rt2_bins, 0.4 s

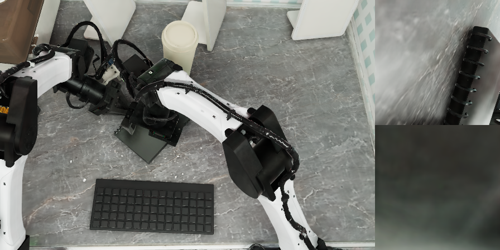R 302 30 28, -17 13 -98, -35 -94 -7, 92. L 380 88 9, -22 -80 -56, -12 -55 83, 0. Camera -1 -1 851, 38 -7 -92, -1 -100 7

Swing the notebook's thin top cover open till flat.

0 130 127 136 129 122 125 28 130 130 128 127 127 129 255
